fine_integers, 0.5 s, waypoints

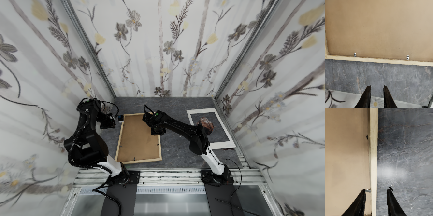R 272 77 93, 10 -6 -99, 11 -99 7, 30. L 295 402 172, 8 -20 -98, -99 -14 -5, 19. Camera -55 61 802, 63 -1 -77, -1 -100 1
27223,7731,9295,30719,1753,1519,3043,29454,40232,17205,22849,-19903,2962,1948

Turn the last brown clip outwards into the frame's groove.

28701,8660,16295,31126,1376,4601,2986,27955,37906,18354,21867,-19101,3378,2003
